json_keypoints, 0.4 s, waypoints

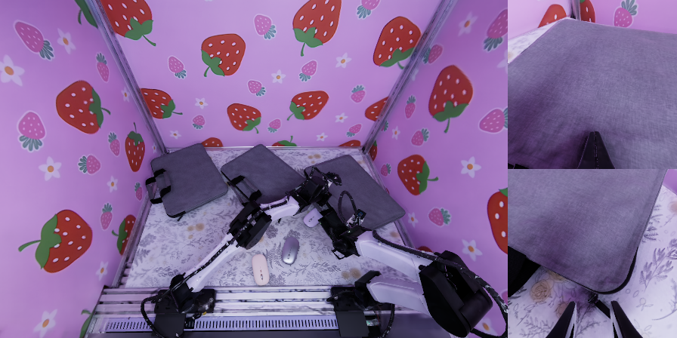R 222 -306 52, 49 -47 -74, -68 -73 2, 32. L 433 -274 45, 53 -71 -46, -80 -60 1, 0. Camera -123 63 879, 64 0 -77, -1 -100 -1
{"right": {"points": [163.3, -250.2, 141.0, 239.4, -287.2, 51.9, 203.8, -325.7, 53.0]}, "left": {"points": [369.0, -188.3, 100.3, 424.6, -280.0, 45.6, 440.6, -268.0, 45.4]}}

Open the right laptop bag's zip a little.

{"right": {"points": [163.5, -250.2, 141.1, 239.8, -286.8, 51.9, 203.4, -326.1, 53.0]}, "left": {"points": [370.5, -185.7, 124.3, 428.2, -279.7, 75.9, 444.5, -267.3, 75.8]}}
